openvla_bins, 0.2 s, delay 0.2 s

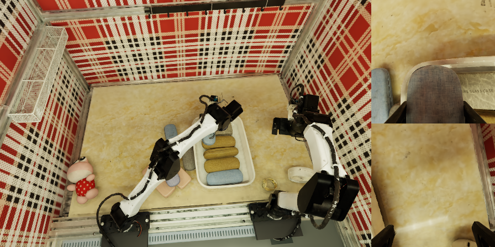R 424 26 913, 8 13 99, 99 12 -10, 92. L 100 -6 996, -18 -3 98, 98 8 19, 61. Camera 977, -2 -51 -86

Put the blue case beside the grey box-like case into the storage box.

128 128 128 128 128 128 255 126 131 128 126 127 128 69
